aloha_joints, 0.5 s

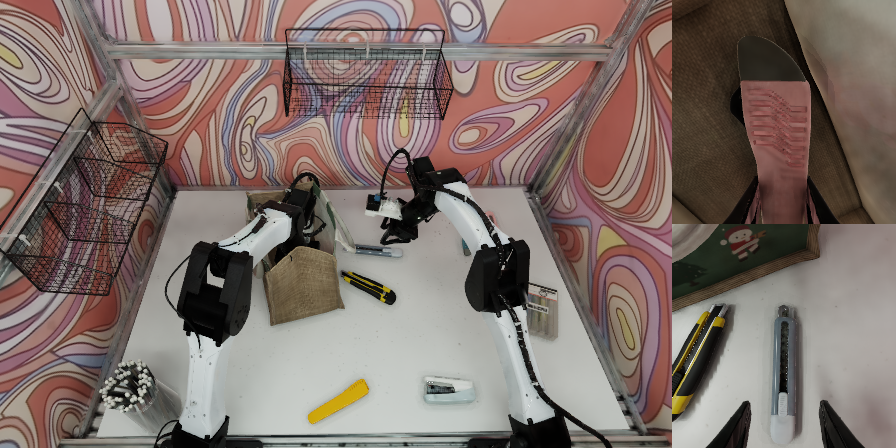R joints 16 150 144 -72 -31 -64, 503 -73 85, 5 55 -83, 99 -11 -2, 50. L joints -19 125 98 -54 6 -11, 423 138 47, 11 -14 -98, -16 -98 12, 30. Camera -117 60 888, 63 0 -77, 0 -100 0
[-0.329, 2.176, 1.712, -0.947, 0.098, -0.185, 0.32, 0.280, 2.609, 2.517, -1.253, -0.536, -1.117, 0.55]

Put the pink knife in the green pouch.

[-0.324, 2.177, 1.693, -0.949, 0.107, -0.191, 0.00, 0.280, 2.609, 2.517, -1.253, -0.536, -1.117, 0.55]
